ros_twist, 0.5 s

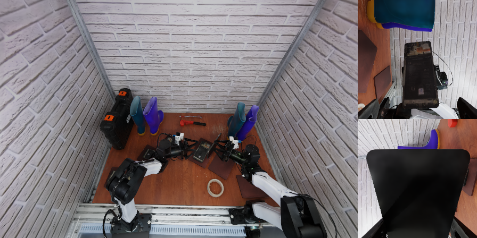R 317 -165 210, 63 77 -13, -12 -7 -99, 73. L 319 -45 208, 19 -98 -1, 2 -1 100, 93. Camera -78 74 936, 64 -4 -77, -6 -100 1

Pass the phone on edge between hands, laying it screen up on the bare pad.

right_twist: {linear: {x: -0.065, y: -0.098, z: -0.050}, angular: {x: -0.26, y: 0.45, z: -0.39}}
right_gripper: {position: 0.060}
left_twist: {linear: {x: 0.000, y: 0.001, z: 0.001}, angular: {x: 0.00, y: 0.00, z: 0.00}}
left_gripper: {position: 0.094}
